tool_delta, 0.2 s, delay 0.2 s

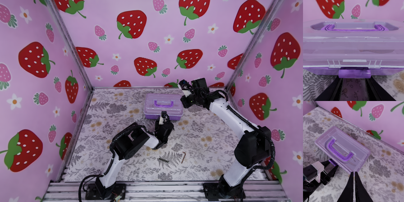R 182 667 561, -36 73 58, 83 -3 56, 4. L 73 830 534, 6 30 95, 100 0 -7, 45. Camera 880, 0 77 64, 100 1 0

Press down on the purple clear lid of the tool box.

R476508547501454502499 L500500500500500500487
